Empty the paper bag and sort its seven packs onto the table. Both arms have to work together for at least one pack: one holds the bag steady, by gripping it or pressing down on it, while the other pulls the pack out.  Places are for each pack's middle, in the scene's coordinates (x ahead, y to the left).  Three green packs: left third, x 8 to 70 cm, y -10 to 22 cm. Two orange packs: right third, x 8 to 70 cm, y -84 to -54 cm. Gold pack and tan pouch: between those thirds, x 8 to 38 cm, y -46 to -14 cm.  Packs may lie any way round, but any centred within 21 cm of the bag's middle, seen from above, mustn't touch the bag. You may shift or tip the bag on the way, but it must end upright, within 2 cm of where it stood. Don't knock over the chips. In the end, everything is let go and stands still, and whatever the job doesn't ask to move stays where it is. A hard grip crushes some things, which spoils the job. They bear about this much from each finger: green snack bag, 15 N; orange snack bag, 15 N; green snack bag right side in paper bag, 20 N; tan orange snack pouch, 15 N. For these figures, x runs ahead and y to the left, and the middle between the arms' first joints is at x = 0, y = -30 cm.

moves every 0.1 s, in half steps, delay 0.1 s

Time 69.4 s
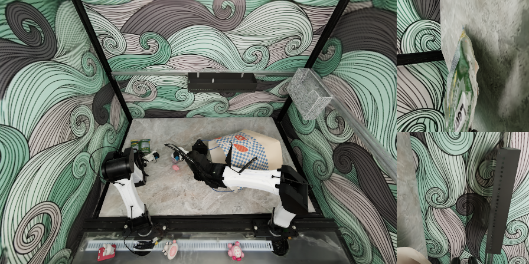C549 R501650368497515599498401515009 L408709391474532591510595469010

R502500499500498493492 L497516492
R502502499500498493492 L497516492
R502504499500498493492 L497516492
R500506500499498491492 L497514492
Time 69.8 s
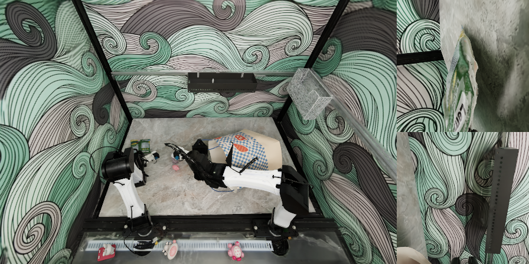C549 R501650368496515599499401515009 L408709391473532591510595469010

R500508500499498491492 L498512494
R500508500499498491492 L500508497
R500508500499498491492 L502506499
R500508500499498491492
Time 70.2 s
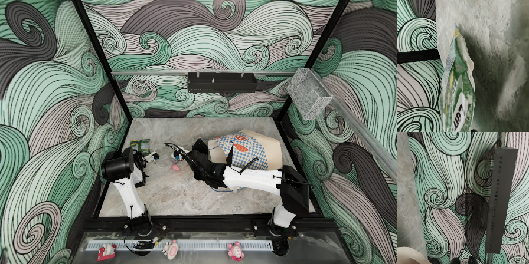C549 R501649368496515599499401515009 L408710390473534590511594468010

R500508500499498491492
R500506500500498493492
R500504500500498493492
R497502500500498493492
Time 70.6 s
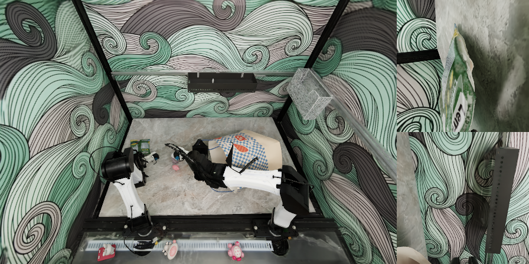C549 R502650368496515599498401515009 L408711390473534590510594468010

hold
hold
R491516501499500491492 L502502499497500500510
R485532503499502488492 L502502496497500500510
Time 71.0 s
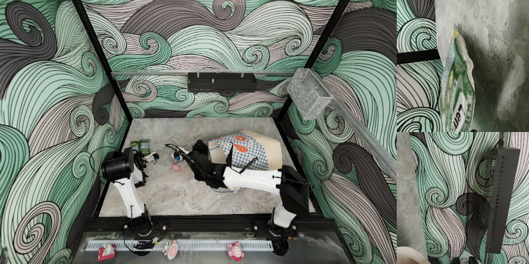C549 R502650368497515599498401515009 L408711390473534590510594468012

R479548505498504487492 L505500489500500500517
R473564507498506484492 L505492484501500502511
R464574509497508482492 L511478467504500502506
R461568508500512483492 L513462456507500502500
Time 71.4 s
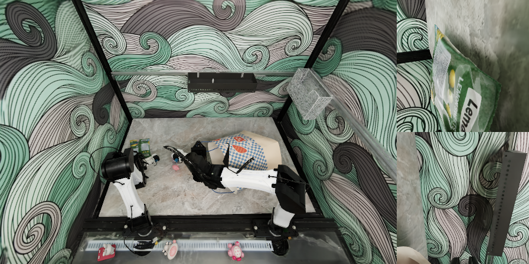C549 R500655368497516599493402516009 L409714387474538589511592463029

R455572510499516478492 L503434456508494494500
R447588509497516472492 L491414467511488487500
R439600505495514466492 L475406479508480474500
R437610502494514465492 L468424476497474462500
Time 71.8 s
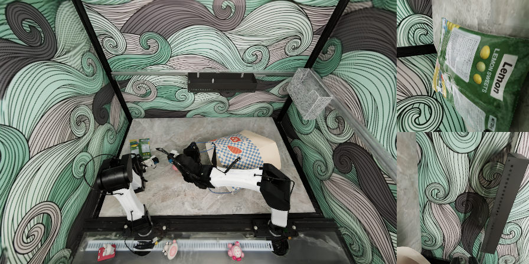C549 R493658370505514599485402515009 L409705380472536589514593466029

R443616500493512463492 L469450471487472452500
R449622498493510463492 L470458472482472449500
R458626493494508465492 L479470468472476451500
R462632493492508466492 L487478465461482457500
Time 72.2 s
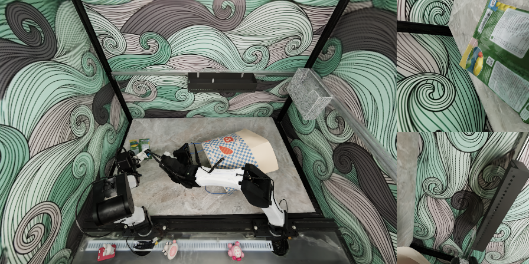C549 R485662371514511598472405515009 L403691377467541585533589470029

R467638492493508463492 L496484461452488461500
R471646491493508463492 L501488457445490466500
R486634491493506470492 L506492451443492470500
R501620494493506478492 L510490446442494471500
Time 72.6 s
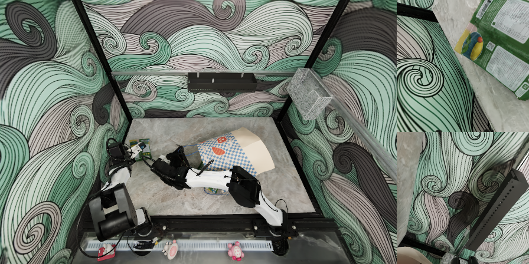C549 R478668370518509598462409516009 L400685375469560573548576457029

R512604499495504484493 L511500450455496479500
R515588504496506491493 L509502451457496479500
R514578505496506495493 L512506452459496481500
R509564506500506503493 L508492460461496484500
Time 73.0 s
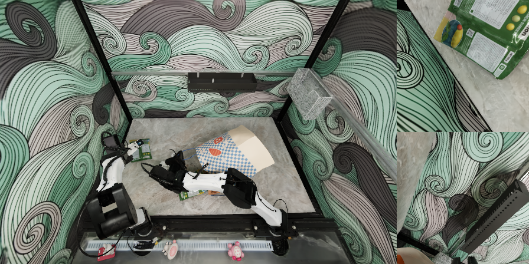C549 R478676369518510598451415518008 L400683370475577559556561444029

R506548505501506509493 L505486469473496490500
R504528505503504515494 L505488469477496492500
R502508503506504518500 L504492468477496492500
R500498503507504522500 L499486471475496493500
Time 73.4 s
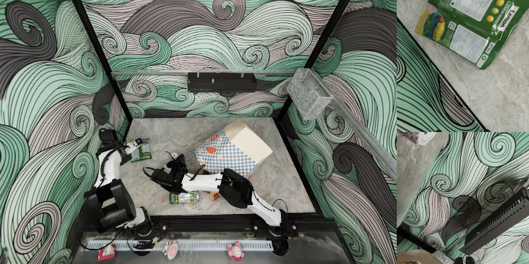C549 R479683369520511597444419521004 L401682367480585548560550437029

R500498503507504522500 L496478474475496493500
R498500501505502521497 L497478472476496495500
R496500501505500516497 L500486473482496496500
R494502499502500513497 L501492474486498498500
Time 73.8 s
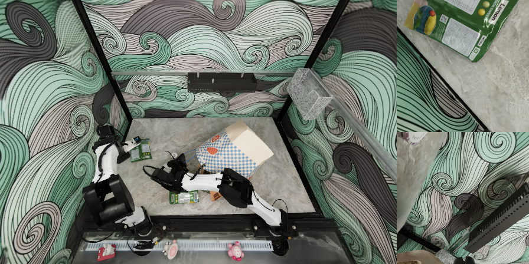C549 R480682370521511597449417520004 L401680366482590540562542434029

R494502499503500510497 L502496479489498498500
R496504498501500509497 L499492486493498500500
R496502498 L497488490
R496502498 L497486492
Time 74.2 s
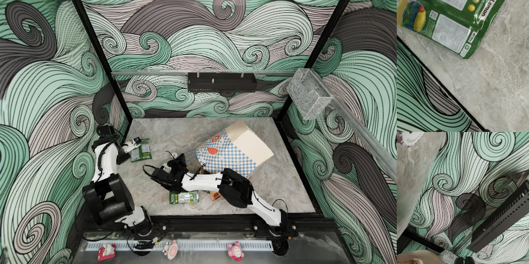C549 R479683370521510597452415520004 L401680364484592536563538432029

R496502498 L495488494
R496502498 L498494494
L499498496
hold
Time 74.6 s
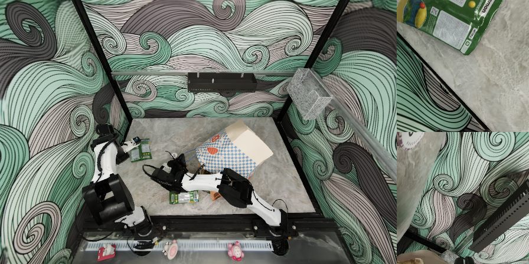C549 R479683370521510597453414520004 L401679363483592535563538432029

hold
hold
hold
hold
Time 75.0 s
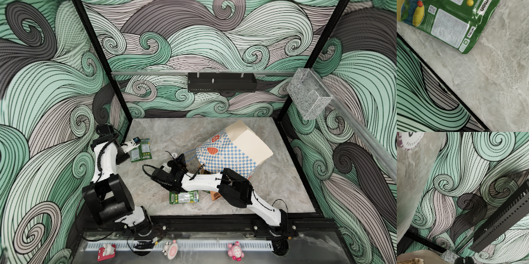C549 R479683370521510597453414520004 L401679363483592534563537432029

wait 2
R514500502
R530500503500502500497
R544500503500504503497
R552488504499506506497
R558470508501506509497
